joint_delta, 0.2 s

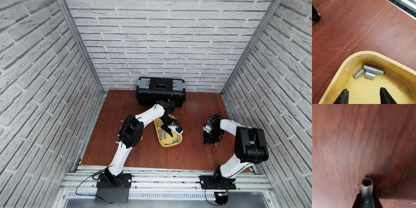R joints -5 97 52 -51 -10 -5, 243 -299 15, -10 17 -98, -2 -98 -17, 11. L joints -40 129 111 -70 37 98, 273 -59 102, -37 -47 -80, -68 72 -11, 42. Camera -113 66 891, 63 0 -78, 1 -100 1

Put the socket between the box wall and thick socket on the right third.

R498493503494502494493 L501496501501499499501
